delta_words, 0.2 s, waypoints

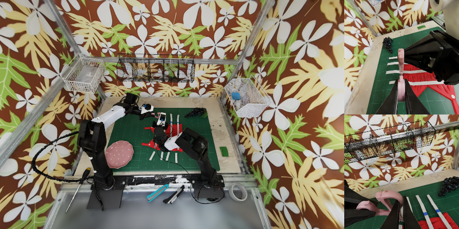R -55 695 508, 10 -5 99, 97 20 -9, 9. L -117 699 516, 88 48 8, -4 24 -97, 9. Camera 880, 2 80 60, 100 -2 0

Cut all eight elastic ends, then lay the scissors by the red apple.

R left 24 up 4 near 5 ccw 4 tipright 6 close 9 L right 11 up 2 near 9 ccw 1 tipleft 5 close 9
